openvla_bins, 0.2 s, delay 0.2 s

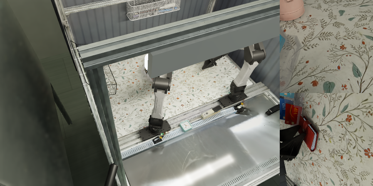R 458 -178 1453, -80 45 38, 58 43 70, 0. L 182 -114 1507, 22 -39 89, 97 21 -14, 39. Camera 1173, 0 -60 -80

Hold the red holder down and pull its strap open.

128 128 128 128 128 128 0 128 128 128 128 128 128 139
